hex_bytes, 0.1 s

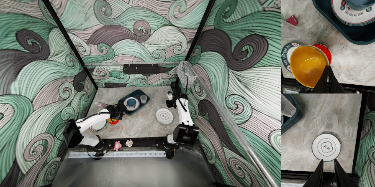R 270 687 436, -3 95 32, 100 0 10, 28. L -233 768 360, -16 93 32, 98 20 -8, 4. Camera 894, -1 76 65, 100 1 0

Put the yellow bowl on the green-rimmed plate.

800800800800800800B42800800800800800800FFF
